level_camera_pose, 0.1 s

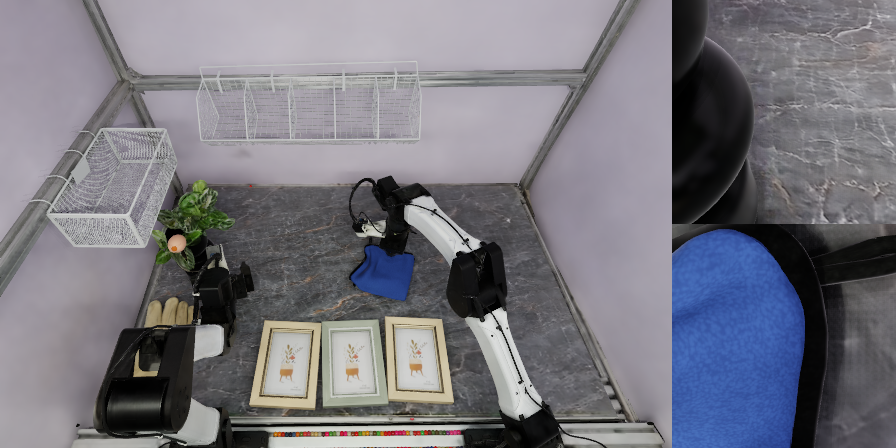R 161 837 596, 2 99 16, 31 -15 94, 37. L -284 786 488, -25 40 88, 97 5 26, 91. Camera 872, 0 78 63, 100 0 0
R540709399502599516531485594037 L429696372475540588597505526091

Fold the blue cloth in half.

R542713399503599513531486594037
